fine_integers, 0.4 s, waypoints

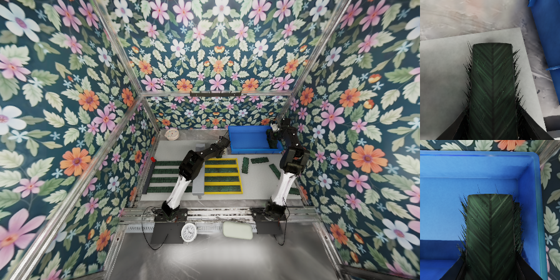R 536 -449 129, 53 1 -85, 3 -100 0, 38. L 473 -26 34, 59 -8 -80, -14 -99 -1, 53. Camera -119 63 898, 63 0 -77, -1 -100 0
53603,-44943,12912,-30150,-396,-8608,3825,47313,-2550,3384,29402,-2082,9779,5301

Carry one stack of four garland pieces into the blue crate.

57444,-44230,7983,-30287,35,-8150,2421,47216,-2369,3358,29459,-2121,9724,2974
